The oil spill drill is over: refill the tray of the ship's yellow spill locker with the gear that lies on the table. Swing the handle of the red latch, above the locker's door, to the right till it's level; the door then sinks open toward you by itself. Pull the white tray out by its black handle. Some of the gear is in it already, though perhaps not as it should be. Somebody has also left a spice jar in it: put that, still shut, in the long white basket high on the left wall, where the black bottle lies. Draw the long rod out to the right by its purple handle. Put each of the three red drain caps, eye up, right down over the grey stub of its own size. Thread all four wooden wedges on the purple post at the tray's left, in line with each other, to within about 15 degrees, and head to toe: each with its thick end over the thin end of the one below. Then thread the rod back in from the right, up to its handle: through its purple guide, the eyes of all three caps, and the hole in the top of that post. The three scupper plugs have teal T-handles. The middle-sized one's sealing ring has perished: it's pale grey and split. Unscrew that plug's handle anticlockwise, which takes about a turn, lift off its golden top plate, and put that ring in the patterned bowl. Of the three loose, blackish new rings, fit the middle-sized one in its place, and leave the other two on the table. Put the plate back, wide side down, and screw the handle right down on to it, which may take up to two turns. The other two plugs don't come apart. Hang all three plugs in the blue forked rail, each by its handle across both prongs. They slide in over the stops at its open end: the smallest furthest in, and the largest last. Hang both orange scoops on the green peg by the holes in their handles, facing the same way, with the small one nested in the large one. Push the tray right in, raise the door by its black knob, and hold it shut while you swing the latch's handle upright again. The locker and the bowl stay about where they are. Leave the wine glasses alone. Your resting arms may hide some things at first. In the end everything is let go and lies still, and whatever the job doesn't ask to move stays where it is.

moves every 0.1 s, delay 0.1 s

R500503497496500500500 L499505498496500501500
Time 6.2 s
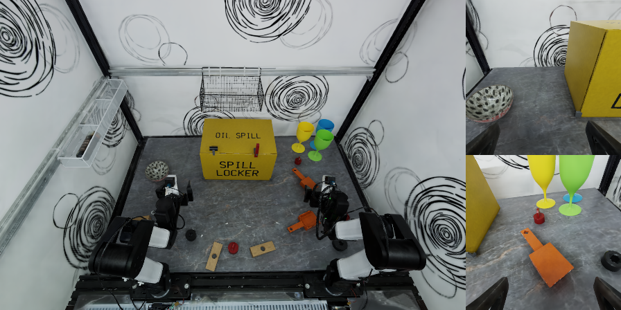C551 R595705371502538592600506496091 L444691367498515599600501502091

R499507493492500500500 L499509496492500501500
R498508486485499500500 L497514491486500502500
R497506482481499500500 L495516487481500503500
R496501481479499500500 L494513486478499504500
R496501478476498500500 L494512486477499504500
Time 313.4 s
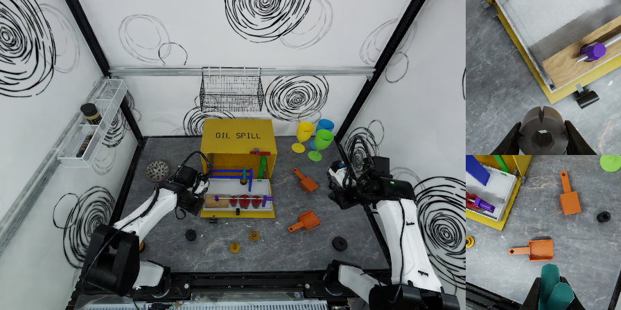C551 R592670341484589543593499537021 L464703347516595528586500450044

L474492531502499498490
L483492523
L484492523502501499490
L480491526502500499490
L474491532502498498490
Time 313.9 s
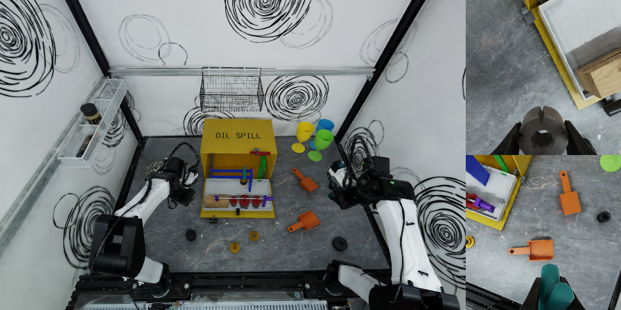C551 R592670341484589543593499537021 L454702355514595528589500454044

L479493525
L480493523501499499490
L479493525501499499490
L474493531501498498490
L479494524502498498490
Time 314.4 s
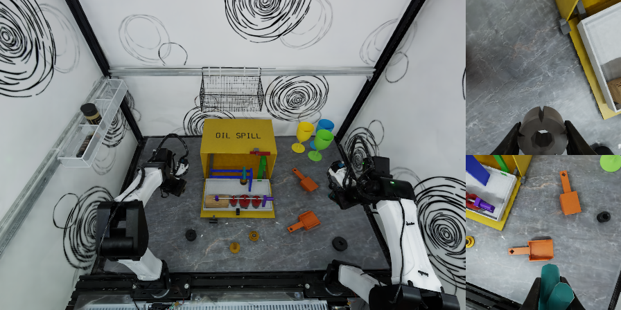C551 R592670341484589543593499537021 L442702367512595529592500460044

L480495523501498498490
L479495524501499498490
L473495532501498498490
L478496524
L479497522501498499490
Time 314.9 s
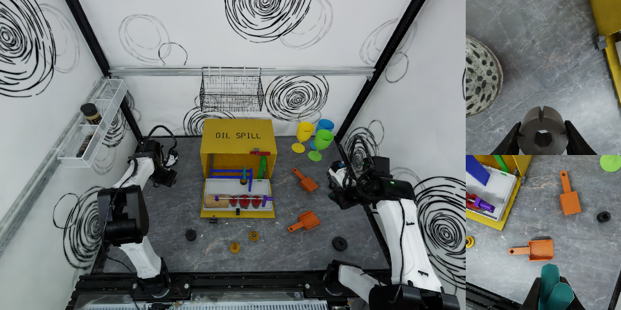C551 R592670341484589543593499537021 L432701376511595530594500465044

L479498523501498498490
L474498530501497498490
L479498523
L479500522501498499490
L479501524501498499490
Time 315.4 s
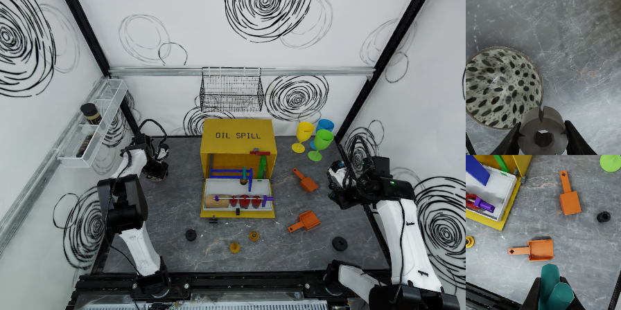C551 R592670341484589543593499537021 L420703386509595531596500472044

L477502527502498499490
L475507529503497499490
L477510527504498499490
L484508524505499500490
L492512518505500500490
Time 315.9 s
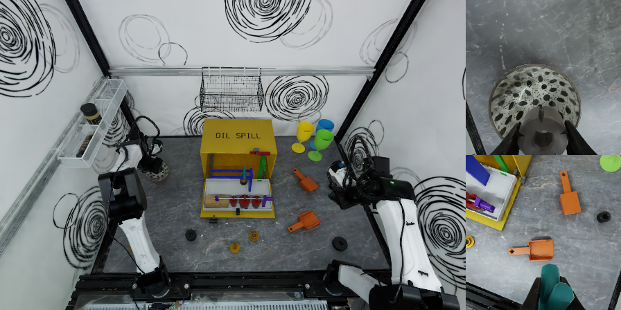C551 R592670341484589543593499537021 L411706395507595532597501477044

L497514513504501500490
L498514511504501499490
L500519506
L501519503
L501517503
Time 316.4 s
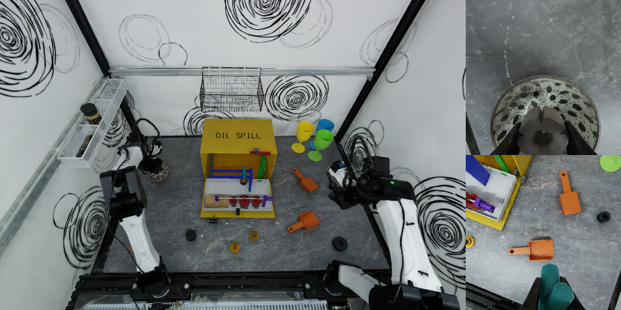C551 R592670341484589543593499537021 L410711397506594534597502478044

L500514504501501499490
L500512504
L501512502500501498490
L502512500
L502512499499501498490
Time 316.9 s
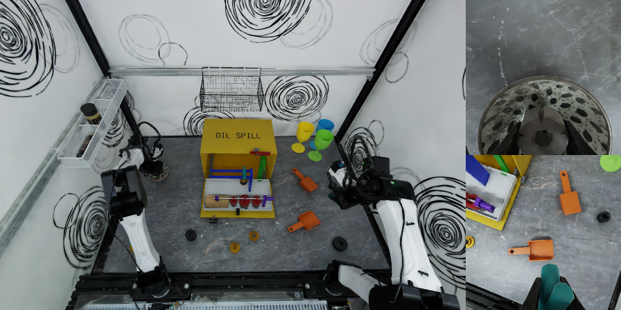C551 R592670341484589543593499537021 L410715397506594534597502478044

L502510499
L501508501
L501506501
L501506501
L501506501
L501506501
L501505501
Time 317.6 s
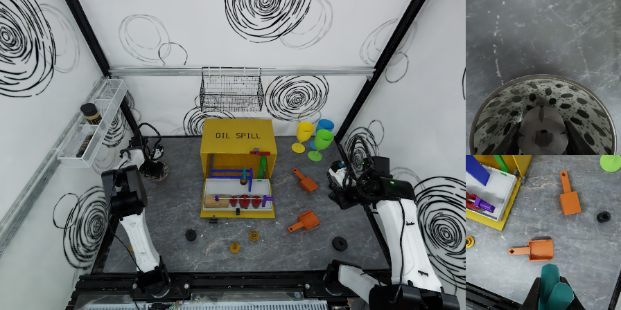C551 R592670341484589543593499537021 L410716397507594533597501478044

L501503501
hold
hold
hold
hold
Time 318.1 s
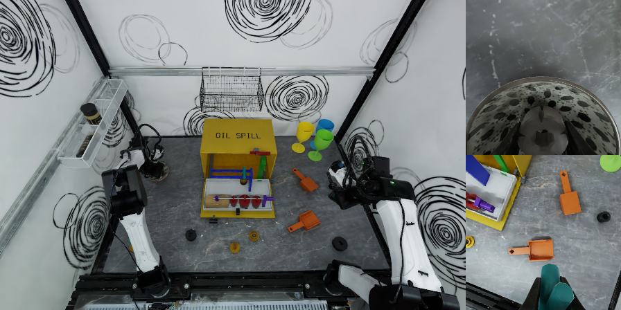C551 R592670341484589543593499537021 L410718397508594533597500477044

hold
L500500499500500500514
L500500499500500500508
L500500499500500500505
hold
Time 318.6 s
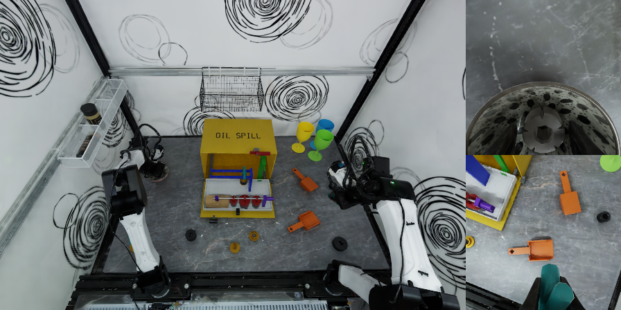C551 R592670341484589543593499537021 L410718398508594533597500477053

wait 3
L500496498
L500494497
L501486495498500500500
L501479493497500499500
L501469491497500499500
L501459492498499499500
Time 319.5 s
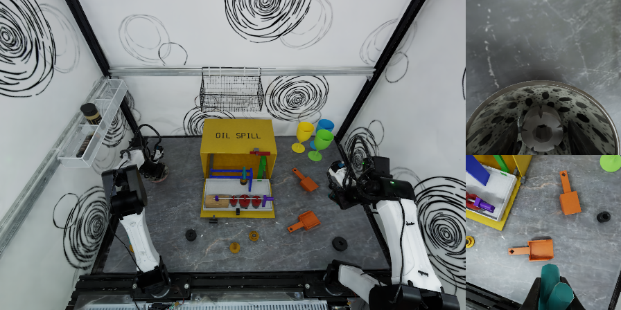C551 R592670341484589543593499537021 L411717396509595530597498477052

L512453493500498500500
L524448494502497501500
L534455489502497501500
L541466484500497501500
L541481476497497500500
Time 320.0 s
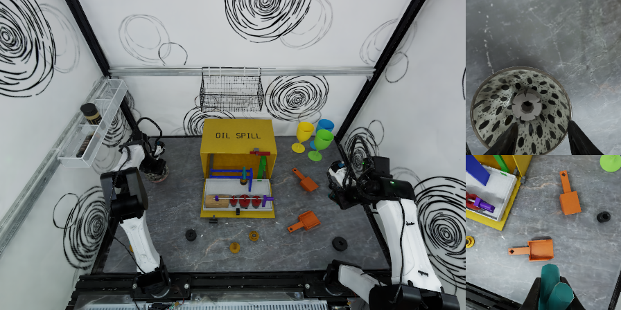C551 R592670341484589543593499537021 L417706392510595528597496477052

L527489480497496501500
L523490479497496501506
L524487478498496502506
L530486474498497502500
L525484480499498502500
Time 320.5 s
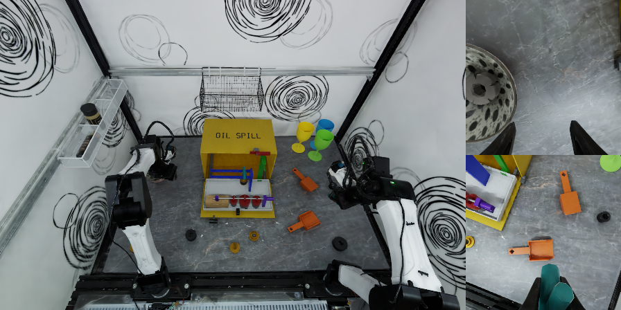C551 R592670341484589543593499537021 L430707383511597521597493478057

L523486479499497502500
L522489475498497502500
L525492468497497502500
L520489476499497502500
L519490475499497503506
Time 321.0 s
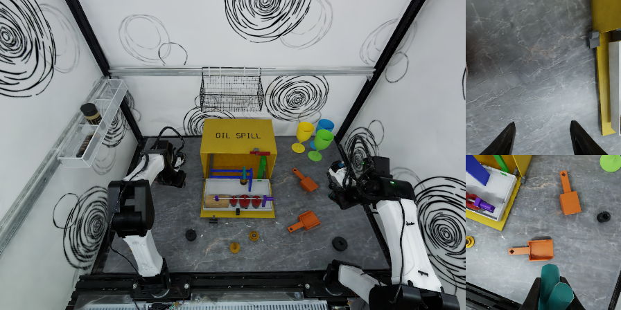C551 R592670341484589543593499537021 L442706372512598515597492478057

L517491472499497503506
L520494466498497503500
L515492476499497503500
L513493475499497503500
L511496471499497504500
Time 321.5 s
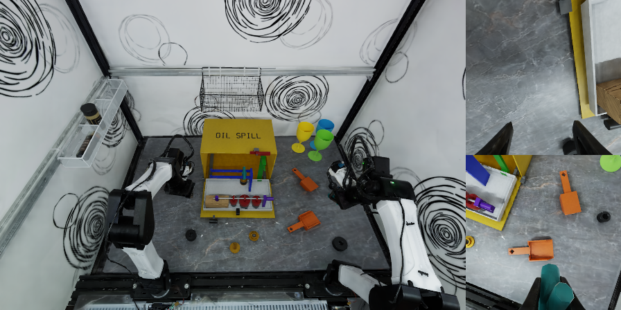C551 R592670341484589543593499537021 L451706360511599510597492477063

L513499462498497504500
L511495473500498503500
L509495474500497504500
L507498471499497504500
L507501466499497505500
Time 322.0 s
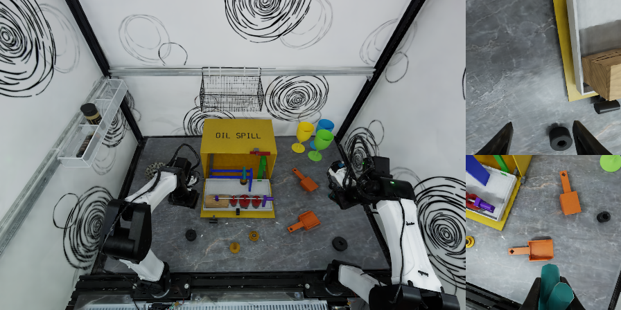C551 R592670341484589543593499537021 L456708348509599506597493478063

L507501463499498505500
L504501465499498505500
L501500475500498504500
L499500478500498504500
L498500481500498504500
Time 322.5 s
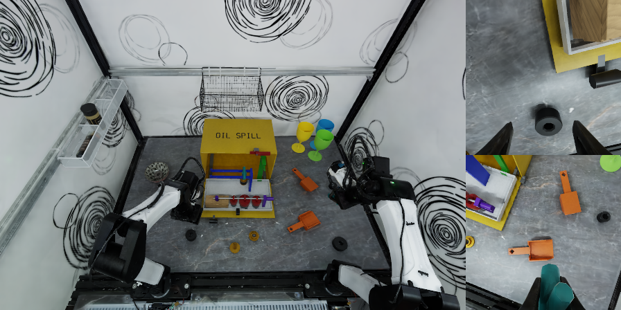C551 R592670341484589543593499537021 L459711334506600501597495477063

L498500481501498504500
L498498488502498504500
L497498490502498504500
L497498492501498504500
L496498491501498504500
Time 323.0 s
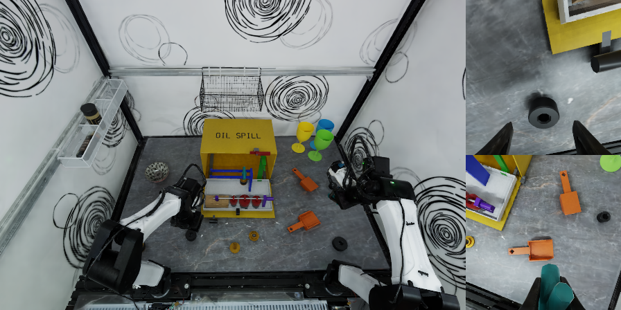C551 R592670341484589543593499537021 L460713327504600499597496477063

L497497492502499503500
L497497492502499503500
L497497492502499503500
L497498493502500503500
L497498495502500503500
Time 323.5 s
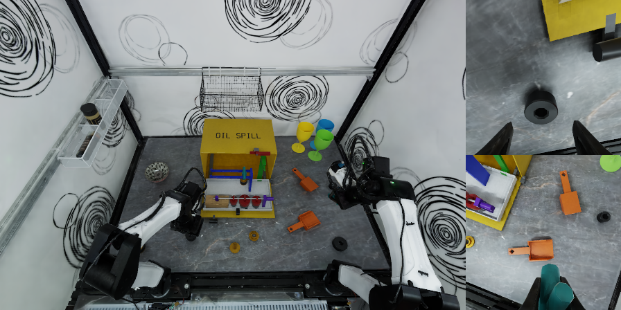C551 R592670341484589543593499537021 L460714323503600499597497477063

L497496498502499503500
L497495500502499503500
L497495501502499503500
L497495501502499503500
L497495501502499502500
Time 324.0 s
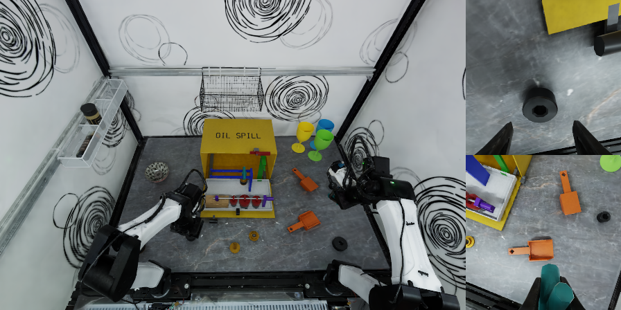C551 R592670341484589543593499537021 L460714322502600498597497476063

L497495501
L498496501
L499498501
L500499501
L501499502
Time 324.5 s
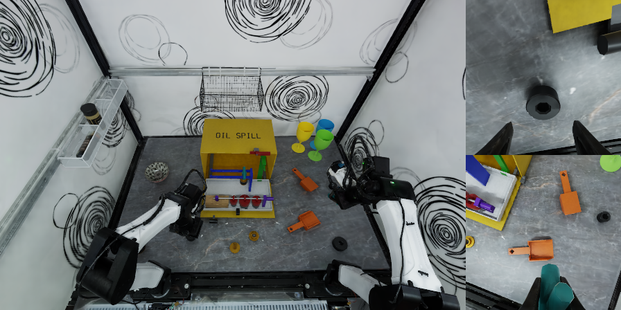C551 R592670341484589543593499537021 L459713322501600500597499477063

L501499502
L501499502
L501499502
L501499502
L501499502
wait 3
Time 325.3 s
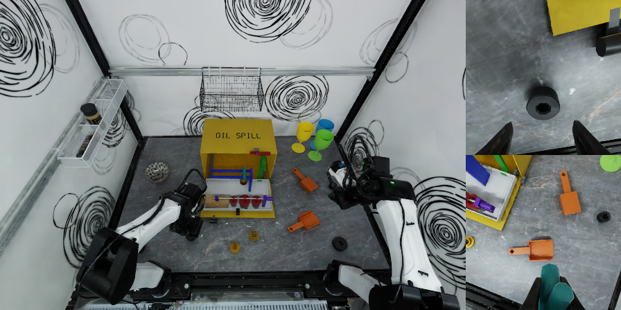C551 R592670341484589543593499537021 L459713323501600500597499477063

hold
L501504501501500500500
L501508502
L502516503502501500500
L502522503
L501524500
L500522499
L499519499
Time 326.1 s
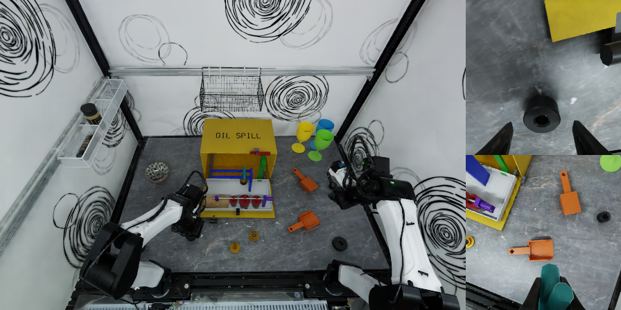C551 R592670341484589543593499537021 L460717324501600501597499477063

L498517497
L498517497
L498514497
L497513494498500502500
L496512492497500502500
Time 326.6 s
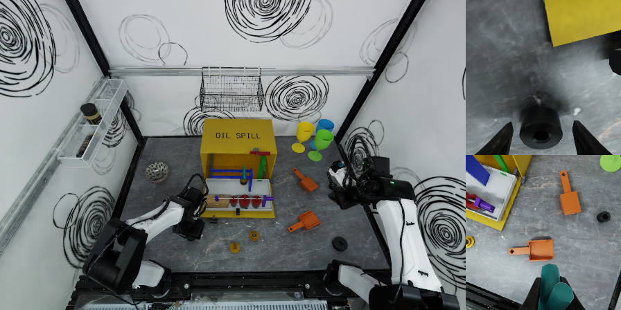C551 R592670341484589543593499537021 L460721324502600502597499477063

L495512491497500502500
L496511491497500502500
L496509492498500502500
L496508493
L496507493
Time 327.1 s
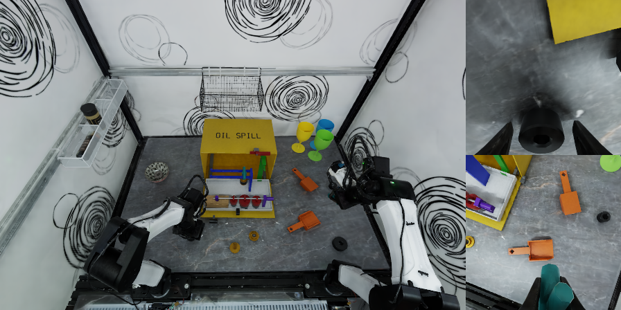C551 R592670341484589543593499537021 L460722324501600501597499477063

L497507493
L498505495
L499504497
L499502499
hold
